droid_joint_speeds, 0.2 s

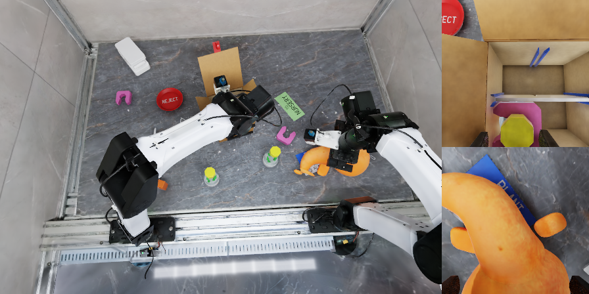R joints 5 68 44 -58 4 -67, 205 -299 96, 13 -6 -99, 94 -32 14, 94. L joints -52 109 87 -55 -31 -64, 318 35 136, 53 16 -83, 27 -96 -1, 40. Camera -21 53 804, 34 0 -94, -5 -100 -2

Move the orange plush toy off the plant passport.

[-0.08, 0.23, -0.19, 0.37, -0.01, -0.11, 0.00, -0.01, 0.00, -0.12, 0.13, -0.01, 0.00, 0.58]
